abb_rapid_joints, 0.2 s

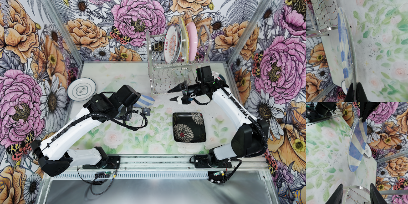R joints 16 85 71 -42 -65 -105, 273 -67 273, -2 94 -35, 61 29 74, 40. L joints -50 69 82 -74 -16 55, 204 136 279, 51 -17 -85, -84 15 -53, 5. Camera -153 30 951, 50 -1 -87, -1 -100 1
T_ROB_R: MoveAbsJ [16.4,85.0,71.3,-42.3,-64.8,-105.0], vmax, fine, tool0;
T_ROB_R: g_MoveTo 39.6;
T_ROB_L: MoveAbsJ [-50.0,69.1,81.7,-74.4,-16.5,54.8], vmax, fine, tool0;
T_ROB_L: g_MoveTo 5.2;

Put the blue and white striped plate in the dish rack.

T_ROB_R: MoveAbsJ [16.4,84.8,71.3,-42.4,-65.1,-104.3], vmax, fine, tool0;
T_ROB_R: g_MoveTo 40.3;
T_ROB_L: MoveAbsJ [-49.7,68.2,82.8,-68.7,-11.6,55.0], vmax, fine, tool0;
T_ROB_L: g_MoveTo 0.0;
